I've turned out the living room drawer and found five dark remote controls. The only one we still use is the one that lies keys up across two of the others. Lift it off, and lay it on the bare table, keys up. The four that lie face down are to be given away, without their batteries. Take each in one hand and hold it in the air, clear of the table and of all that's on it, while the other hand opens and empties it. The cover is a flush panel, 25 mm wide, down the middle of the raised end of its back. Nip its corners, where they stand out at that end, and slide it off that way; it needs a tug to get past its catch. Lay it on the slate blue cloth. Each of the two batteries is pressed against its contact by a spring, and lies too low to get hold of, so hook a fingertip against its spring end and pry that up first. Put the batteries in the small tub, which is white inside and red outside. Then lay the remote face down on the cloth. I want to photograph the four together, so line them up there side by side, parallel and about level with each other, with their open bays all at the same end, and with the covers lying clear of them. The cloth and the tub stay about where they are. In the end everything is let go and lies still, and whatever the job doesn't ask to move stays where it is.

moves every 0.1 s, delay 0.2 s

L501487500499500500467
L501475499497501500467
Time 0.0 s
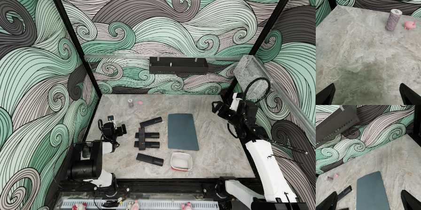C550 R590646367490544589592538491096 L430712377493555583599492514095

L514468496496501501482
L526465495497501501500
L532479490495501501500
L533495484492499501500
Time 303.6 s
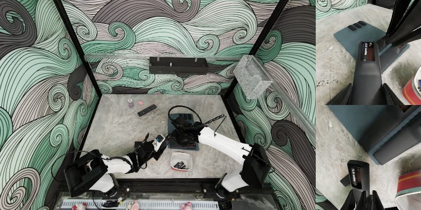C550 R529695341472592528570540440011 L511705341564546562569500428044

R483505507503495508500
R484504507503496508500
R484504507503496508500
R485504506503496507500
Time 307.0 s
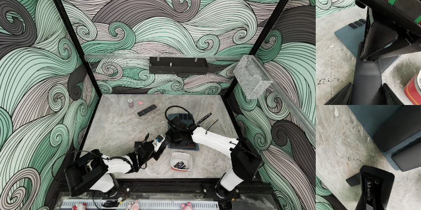C550 R521703346463588528569547444011 L510706341563548562570501429044

R502502500 L502496500
R502502500 L502496500
R502502500 L502496500
R502502500 L501496500
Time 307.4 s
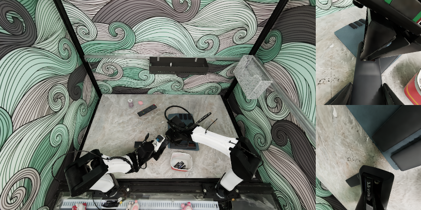C550 R521703346463589527568545443011 L510706341563548562570501429044

R502501500 L501497501
R501501500 L501497501
R501501500500501499495 L501497500
R501502500500500499495 L501497500
R501502500500500499495 L501497500
R501502500500500499495 L501497501
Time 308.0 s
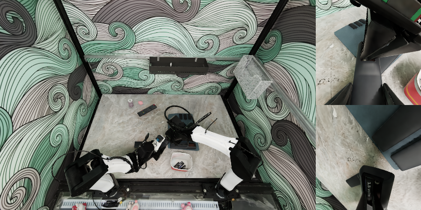C550 R521703346464589527568545442009 L510706341563547562570500429044

R501502499500500500495 L501497500
R501502500500500500506 L501497500
R502502500 L501497500
R501502500 L501497501
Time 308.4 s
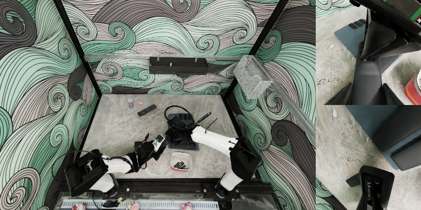C550 R521703346464589527568545442009 L510706341563547562570500429044

R501502500 L501497501
R501502500 L501497500
R501502499 L501497500
R501502499 L501497500
R501502499 L501497501
R502501500 L501497501
R502501499 L501497501
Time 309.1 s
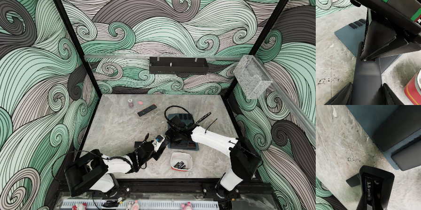C550 R521703346463589527568546443009 L510706341562548562570500429044

R502501499 L502497501
R502501499 L502497500
R502501499 L502497501
R504497499499500500500 L501497501
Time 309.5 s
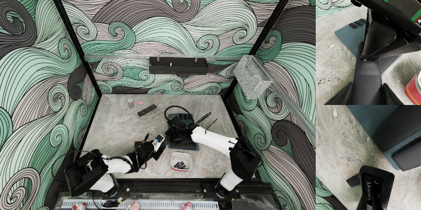C550 R521703346463589527568546442009 L510706341563548562570500429044

R505494498497500502500 L501497501
R506490498496500502500 L502497501
R508486498496500503500 L501497500
R508482498497500502500 L500498501
R508478498 L499498502
R506475497 L498500502
R506473495 L497504501499498502490
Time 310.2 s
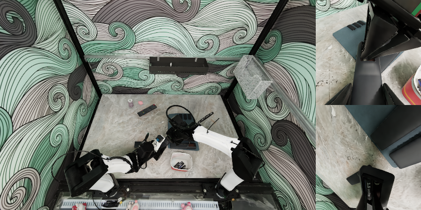C550 R522701345461589525567546441009 L511705341565545561569499427044

R505472494 L496507501498498503490
R505470492 L495510501498497504490
R503473493 L494512501497497505490
R501476495 L493514501497497506490
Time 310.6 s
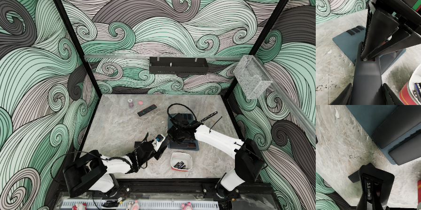C550 R523697345463589525567545441009 L512702341567541561568498427044

R499479495500500504500 L492516501496497507490
R498480495500499504500 L491517501496497507490
R498480495500499504500 L491516501496497507490
R497480495500499504500 L491516500497497506490
